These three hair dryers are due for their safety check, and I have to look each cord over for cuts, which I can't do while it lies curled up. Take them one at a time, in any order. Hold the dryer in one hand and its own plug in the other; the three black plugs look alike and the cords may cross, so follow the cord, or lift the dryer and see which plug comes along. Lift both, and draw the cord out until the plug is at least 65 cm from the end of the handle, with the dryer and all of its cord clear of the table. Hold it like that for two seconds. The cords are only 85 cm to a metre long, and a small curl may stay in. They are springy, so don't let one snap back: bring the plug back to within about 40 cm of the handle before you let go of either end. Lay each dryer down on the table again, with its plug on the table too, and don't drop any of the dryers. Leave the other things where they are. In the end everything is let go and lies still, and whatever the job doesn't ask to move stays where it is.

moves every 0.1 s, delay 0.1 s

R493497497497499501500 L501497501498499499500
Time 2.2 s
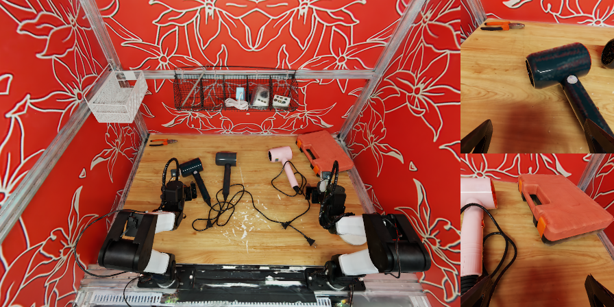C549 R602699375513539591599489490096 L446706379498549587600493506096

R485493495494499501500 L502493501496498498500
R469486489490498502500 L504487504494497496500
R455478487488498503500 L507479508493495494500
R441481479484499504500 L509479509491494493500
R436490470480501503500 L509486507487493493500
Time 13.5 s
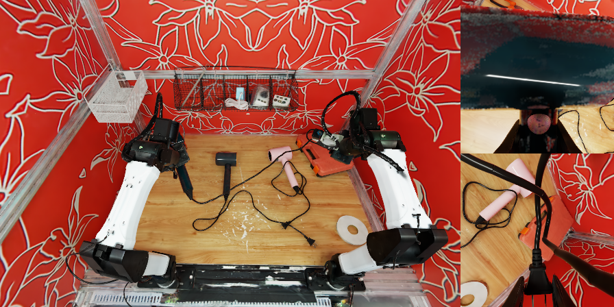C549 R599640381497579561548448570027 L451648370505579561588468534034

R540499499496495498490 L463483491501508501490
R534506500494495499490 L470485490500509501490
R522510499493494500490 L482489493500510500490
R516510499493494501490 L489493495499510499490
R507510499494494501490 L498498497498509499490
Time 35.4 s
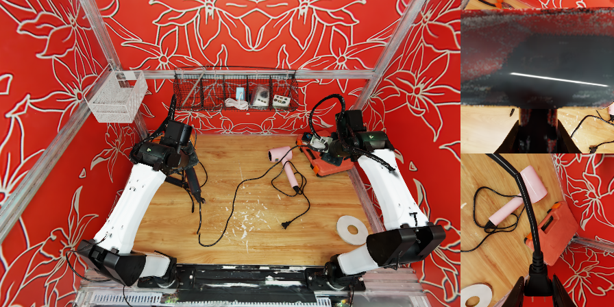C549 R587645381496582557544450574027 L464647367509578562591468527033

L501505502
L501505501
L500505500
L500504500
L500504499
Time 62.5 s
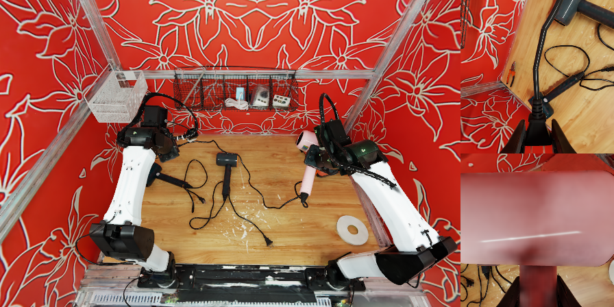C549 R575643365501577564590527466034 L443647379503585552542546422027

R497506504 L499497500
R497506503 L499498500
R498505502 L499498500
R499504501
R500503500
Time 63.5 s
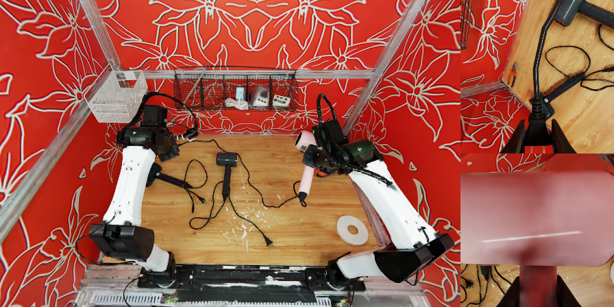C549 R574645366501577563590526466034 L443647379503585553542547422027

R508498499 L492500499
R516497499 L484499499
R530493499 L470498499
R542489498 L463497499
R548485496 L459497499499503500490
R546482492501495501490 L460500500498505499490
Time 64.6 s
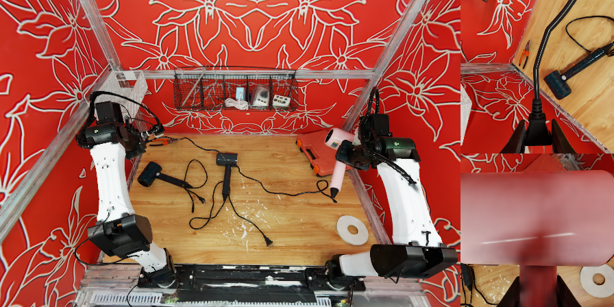C549 R602642367505579561588525460034 L415642379500583556545550426027

R497489494502493502490 L501510503496505497490
R494491495502494502490 L504511504496504497490
R495491496502495502490 L504512503496503497490
R496491496502496502490 L503513503496502497490
R496491496502497502490 L502513503496502497490
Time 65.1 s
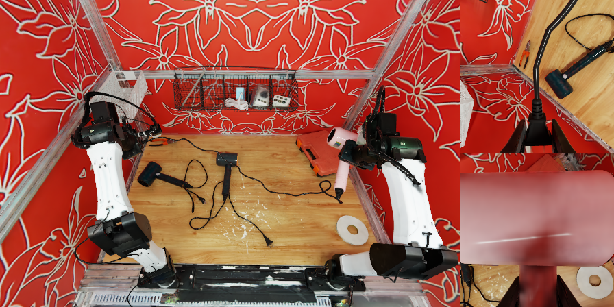C549 R603641367502579562590526464034 L414641379502583556543550425027

R497492497502498501490 L502512503496501498490
R498493498 L501509502497501498490
R499495498 L501505500
R500496498 L501502499
R501497498
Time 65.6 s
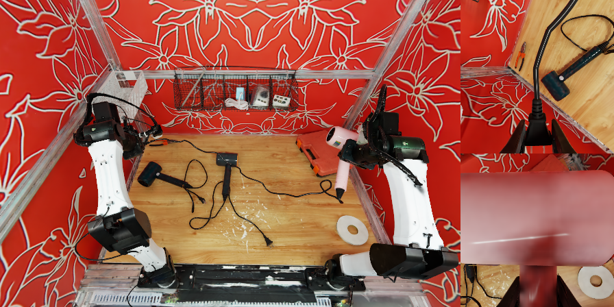C549 R602639366500578562590527466034 L415644379504584553543547423027

R501498499
hold
hold
hold
hold
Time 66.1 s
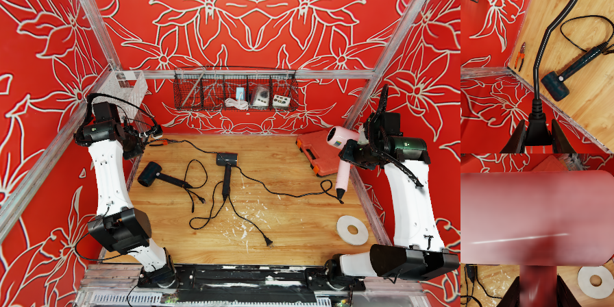C549 R602639366500578563590527466034 L415644379504585553543546422027

hold
hold
hold
hold
hold
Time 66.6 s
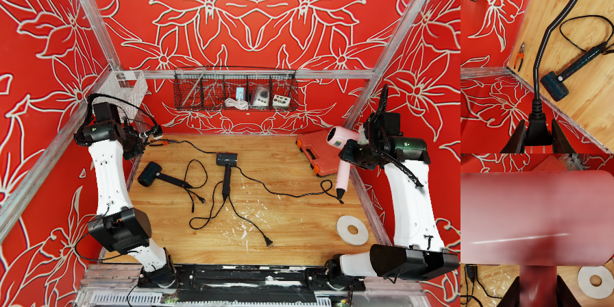C549 R602639366500578563590527466034 L415645379504585553543546422027

hold
hold
hold
hold
hold
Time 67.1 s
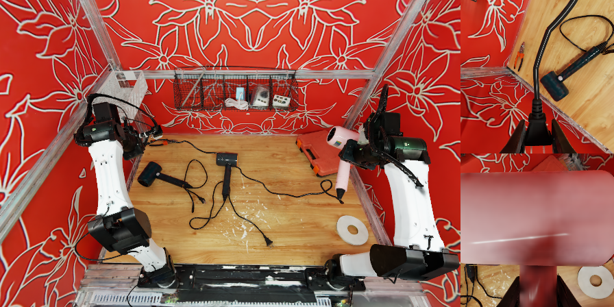C549 R602639366500578563590527466034 L415645379504585553543546422027

hold
hold
hold
hold
hold
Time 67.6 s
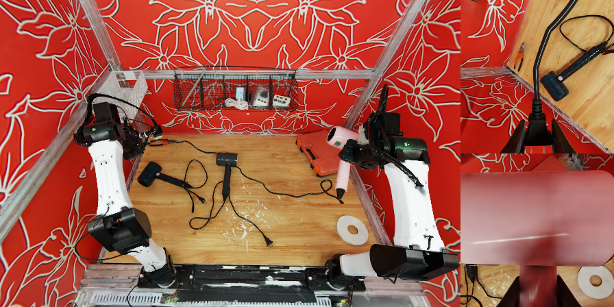C549 R602639366500578563590527466034 L415645379504585553543546422027

hold
hold
hold
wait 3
R500502500 L509499501
R499503500 L517499502
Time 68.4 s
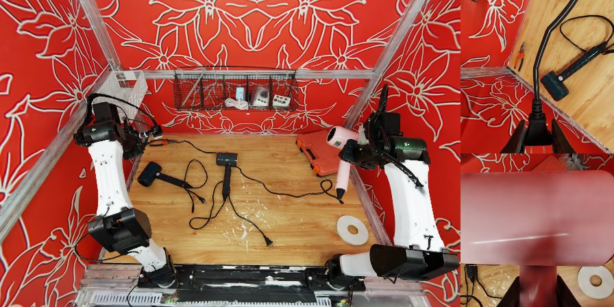C549 R602639366500578563590527466034 L415644379504585553543546422027

R499508500499500499490 L534499503
R498513499 L548499505
R498521499497500498490 L563500507498496498490
R496526498496499497490 L570500510497493496490
R495530499496499496490 L573502511495490495490
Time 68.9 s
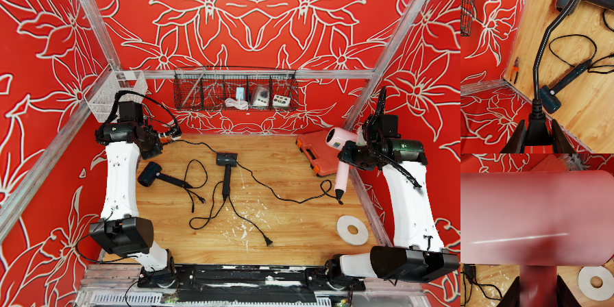C549 R602642366500578562590526467034 L434645380508586551538545419027

R495532499496499496490 L573504512494488494490
R496534500497500496490 L571511514492487493490
R496535500498500495490 L571518514490486493490
R496538501498500495490 L571523513489486493490
R496539501498500495490 L572525513489486493490
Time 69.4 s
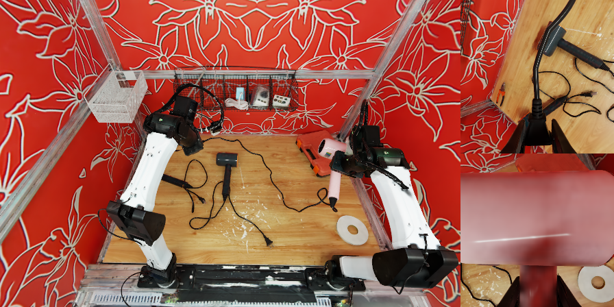C549 R599654366501582558592521468034 L469646383514588545543536417027

R496542502498501495490 L571531512489487493490
R496544502498501494490 L570536512489487492490
R495547501497501494490 L567545512488488492490
R496548501497501494490 L565551512488488491490
R497549501497501493490 L560560511487489490490
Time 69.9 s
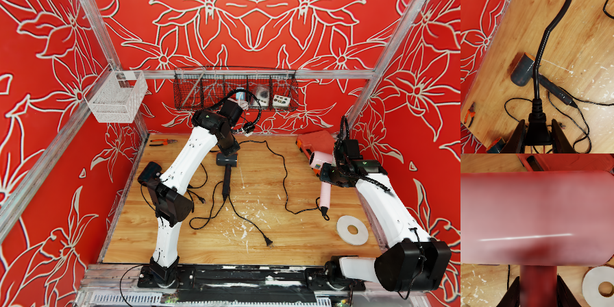C549 R596672366504584554594515470034 L500658386519592534553520417027

R498551501497501493490 L558566512488489489490
R498553501496501492490 L553571513489490487490
R498554501495501492490 L549579513488491487490
R499553501496502494490 L541584512490493489490
R501551500497503495490 L537585512493494490490
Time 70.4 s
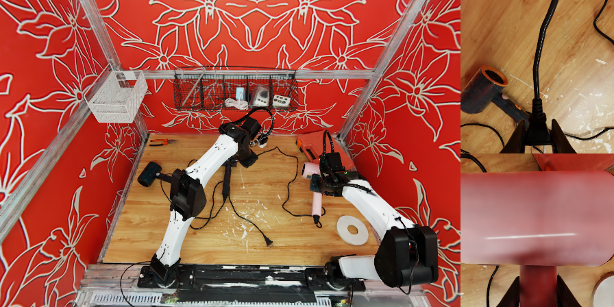C549 R592692367508586550596507472034 L520686388528594519563497422027

R503545499499503496490 L530576509497496493490
R503541498499503496490 L526566509500498494490
R502535498499502497490 L521553509503499496490
R502532498499502497490 L517546509503499497490
R503529496498502497490 L513539507502499498490
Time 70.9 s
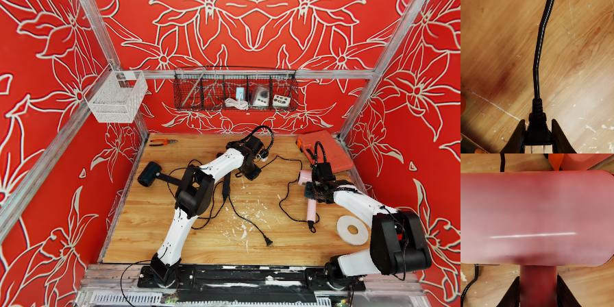C549 R592704367509586550596507471034 L525708388532593516565491424027

R503527494498502497490 L510535505
R504524492497502497490 L507531502
R504522492497502497490 L506527500
R504519491496502497490 L505524499
R504517490496502497490 L504523498
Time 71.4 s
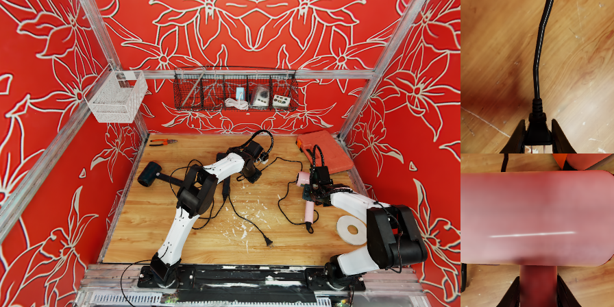C549 R592709368509585552596507472034 L527714390534592519565492424027

R504516489495502497490 L504522497498499502490
R505516489495502497490 L503522496497499502490
R505516489495502497490 L502522496497499502490
R504515489495502497490 L502522495497500502490
R504513489495502497490 L502522495497500503490
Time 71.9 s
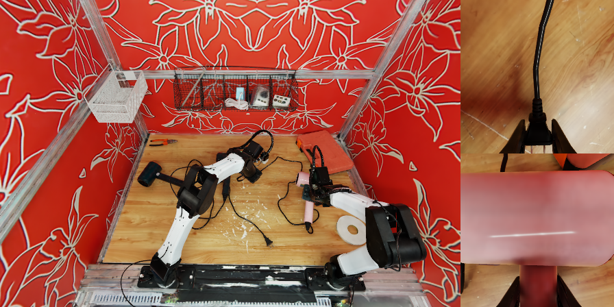C549 R592710368509585552595508471034 L527715391535591520565492424027

R505510491496501496490 L501519495497500503490
R504509491496501497490 L501511497
R504508491496501498490
R503507491496500498490 L499496502
R502507491496500498490 L499496502
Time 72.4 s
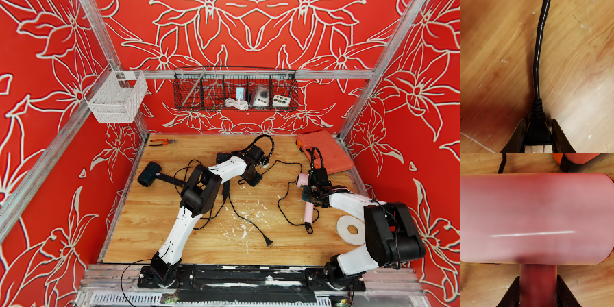C549 R592711368511585552595506469034 L528721389533593517565491424027

R502507491496500499490 L499496502
R502506492496499499490 L499496502
R501505492496499499490 L499496502
R501504494496499499490 L500496501
R501503495497499500490 L500496501
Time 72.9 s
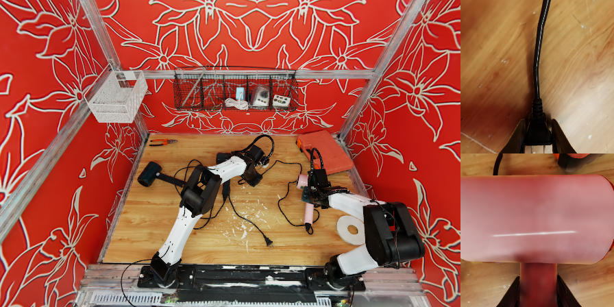C549 R593712367512585551595505469034 L528721389533593517565491424027

R501503495497499500490 L500497501
R501503495497499500490 L500497501
R500503495 L501497501
R500502495 L501497501
R500502496 L501497501
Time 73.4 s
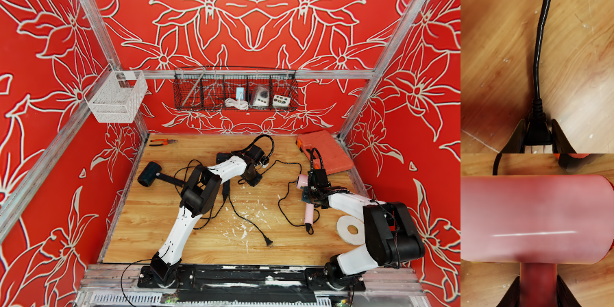C549 R593712367512585551595505469034 L528721389532593517565491425027

R499502497
R499502497
R499502497
R499501497498500501525 L500498500500500499523
R499501497498500501525 L500498500500500499523
R498494496498500501522 L500492499500500499519
R497483503503500501500 L500485498
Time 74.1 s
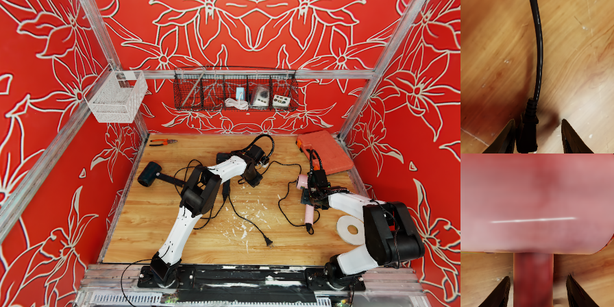C549 R593714364513588545595501470057 L528720390532593517565491425048

R495464505506501502500 L498469497
R494447507509501502500 L496453496
R492428509511501503508 L487434490501498499509
R492420507510501503508 L478422484501496498509
R494428505508502502519 L460427473501492499523
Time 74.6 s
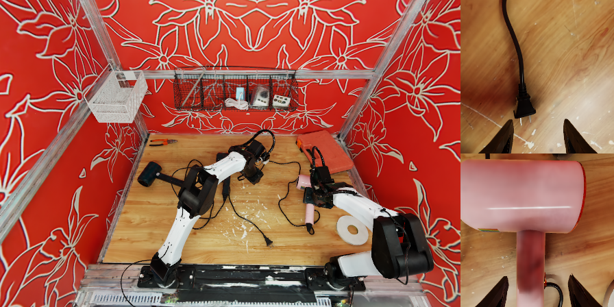C549 R593699361513588545596501471064 L526706387533593517566491425056

R496439503505502502515 L446439466500488500519
R497455504504502502517 L432463458498487502522
R498462508504502502510 L427480455497488503513
R499468513506502502512 L426492455497490503515
R499471518507502502508 L427495456498491502509
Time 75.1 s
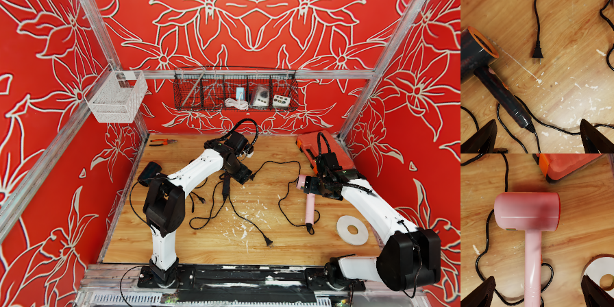C549 R592684361513589544596500471092 L502686373531592523575491435091

R500476520507502502500 L436495461499493501505
R499479521507501503500 L445497465499495501500
R499481520508501503500 L461500473
R499481519509501503500 L471506477
R497482518509501503500 L484509484497502501500
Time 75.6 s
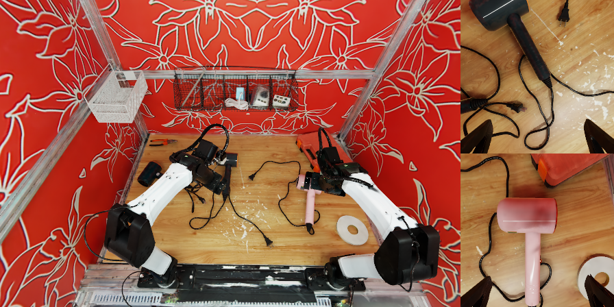C549 R593682362514590542596499470095 L481682362528592528582492443096

R497482518509501503500 L492509489497503501500
R497483518509501503500 L498508492498503500500
R497483517510501503500 L499507493498503500500
R497483517510501503500 L499507494
R497483517510501503500 L499506494
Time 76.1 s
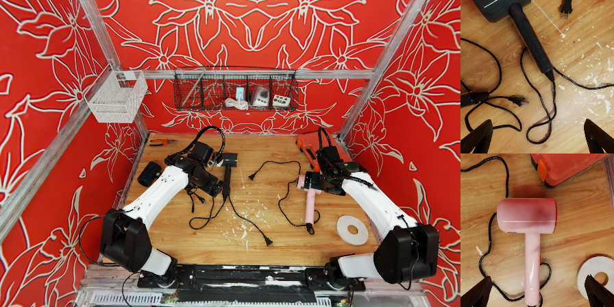C549 R593681363514590542596499470095 L479683360528592526581491442096

R497484516509501503500 L499504496
R497487513508501503500 L499502498
R498492508505500502500
R498496503503500502500
R499498501
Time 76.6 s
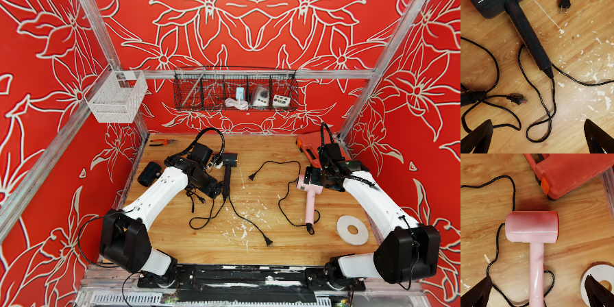C549 R592678367513587548595502470095 L479684359529593525580491441096

R499498500
hold
hold
hold
R500501498
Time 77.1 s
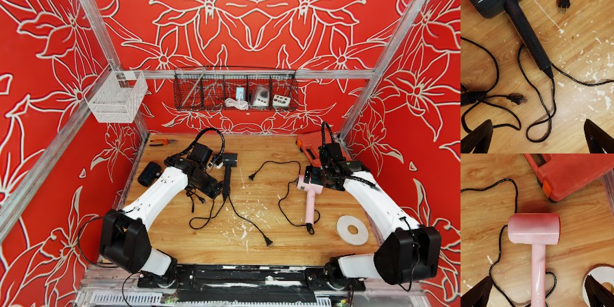C549 R592677367512586549595504470095 L479684359529593525580491441096

R500501498
R500501498
R500502498
R500502499
R500502499
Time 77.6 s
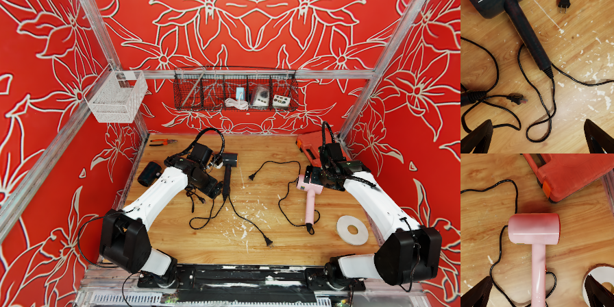C549 R592677367512586550595504470095 L479684359529593525580491441096

R500502499
R500502499
R500502499
R500502499
R500502499
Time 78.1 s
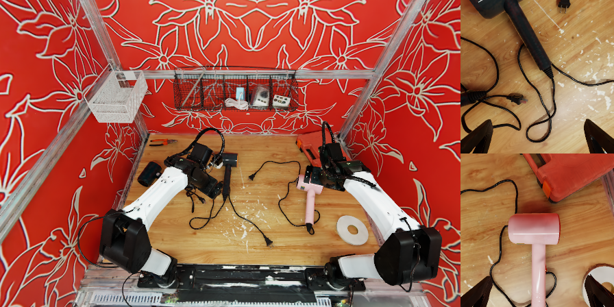C549 R592677367512586550595504470095 L479684359529593525580491441096

R500502499
R500502499
R500502499
R501502499
R501502499
R500502499
R500502499
R500502499
R501502499
done
